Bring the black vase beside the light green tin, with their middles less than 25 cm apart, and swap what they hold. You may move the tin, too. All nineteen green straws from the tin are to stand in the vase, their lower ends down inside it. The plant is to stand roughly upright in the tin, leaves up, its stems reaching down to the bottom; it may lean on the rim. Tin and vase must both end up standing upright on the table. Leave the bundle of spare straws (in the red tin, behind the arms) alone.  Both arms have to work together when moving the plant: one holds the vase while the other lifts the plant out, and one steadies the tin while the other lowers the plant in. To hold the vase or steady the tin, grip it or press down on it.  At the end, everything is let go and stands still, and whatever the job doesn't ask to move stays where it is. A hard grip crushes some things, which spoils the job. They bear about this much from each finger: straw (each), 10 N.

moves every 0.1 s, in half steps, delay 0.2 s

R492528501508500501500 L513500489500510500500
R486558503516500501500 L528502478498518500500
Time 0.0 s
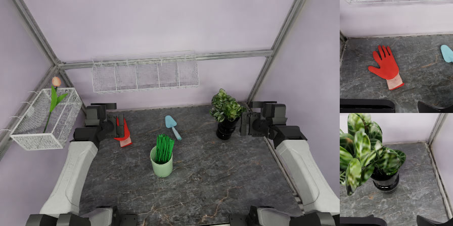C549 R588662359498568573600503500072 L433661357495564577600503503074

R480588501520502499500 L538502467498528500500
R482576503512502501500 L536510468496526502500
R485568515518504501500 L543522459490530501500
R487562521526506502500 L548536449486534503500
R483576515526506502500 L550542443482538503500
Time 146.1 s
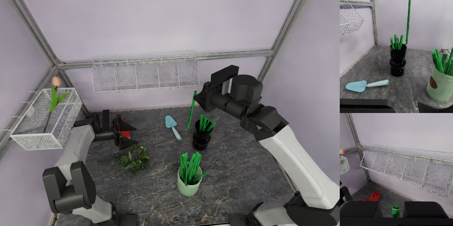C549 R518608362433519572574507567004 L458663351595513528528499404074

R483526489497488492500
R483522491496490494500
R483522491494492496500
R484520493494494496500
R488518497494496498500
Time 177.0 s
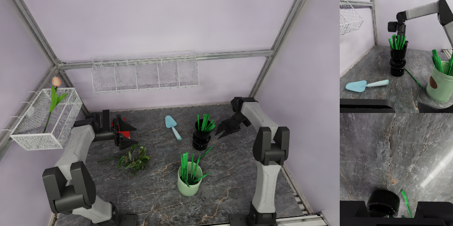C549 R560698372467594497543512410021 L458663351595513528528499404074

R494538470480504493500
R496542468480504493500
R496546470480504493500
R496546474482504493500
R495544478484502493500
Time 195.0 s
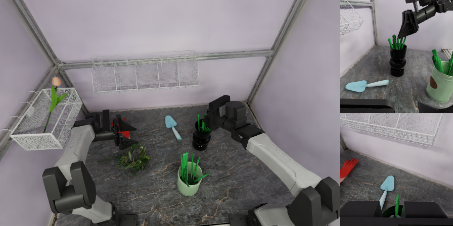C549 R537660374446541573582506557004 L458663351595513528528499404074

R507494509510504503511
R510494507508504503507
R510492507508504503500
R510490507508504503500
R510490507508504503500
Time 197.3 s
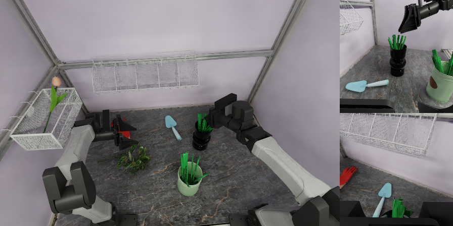C549 R541650372446533578583503556027 L458663351595513528528499404074

R502504414477472510500
R484544413471462514500
R472566410467456520500
R464576407464452524500
R460568405464450528500
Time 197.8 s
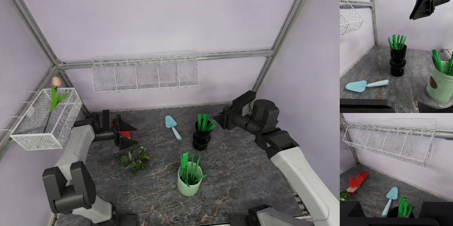C549 R545641358435529570575509565027 L458663351595513528528499404074

R460554405468450530500
R460542407472450532505
R460534409476450532505
R462530413478452535500
R464526415480452533500
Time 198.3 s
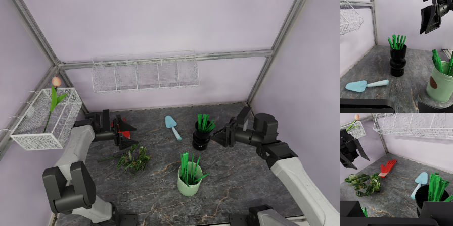C549 R540654342416529545553533578031 L458663351595513528528499404074

R465528423482456531500
R468526434486462527500
R477514454491472521500
R478510470495480516500
R479508487499486512500
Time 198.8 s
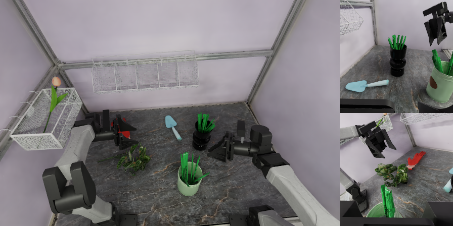C549 R535664329404519522528549582031 L458663351595513528528499404074

R481516491497490508500
R481520491496492506500
R482518493496492506500
R484518495494494504500
R486518497494494504500
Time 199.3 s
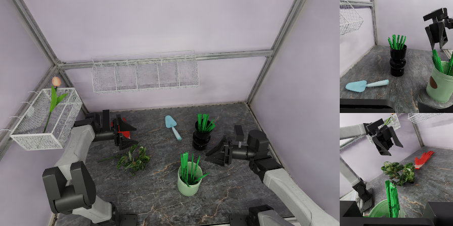C549 R533667327403514518523549584031 L458663351595513528528499404074

R486518497492494503500
R486522497492494501500
R486520497492494501500
R488514497492496501500
R492510497492496501500
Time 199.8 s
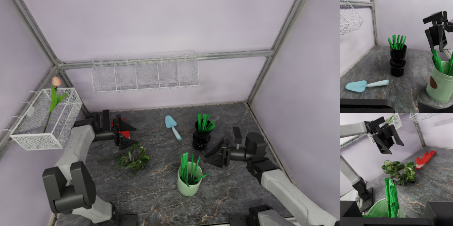C549 R532670327402513517521548585031 L458663351595513528528499404074

R492508497490498501500
R492508497490498501500
R492508497490498501500
R494508498490498499500
R498504498494498500500
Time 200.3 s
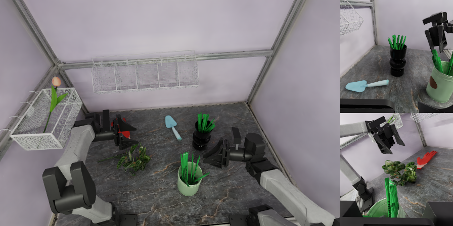C549 R531670327402512516520549585031 L458663351595513528528499404074

hold
hold
hold
R480506501
R464512502
R466512506
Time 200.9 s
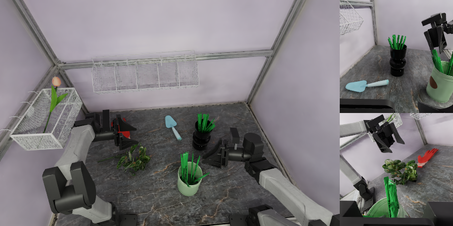C549 R530671327402513515520551584031 L458663351595513528528499404074

R469508516504506500500
R472502522506510500500
R471500520506508500500
R481500519506508500500
R487498521506510500500
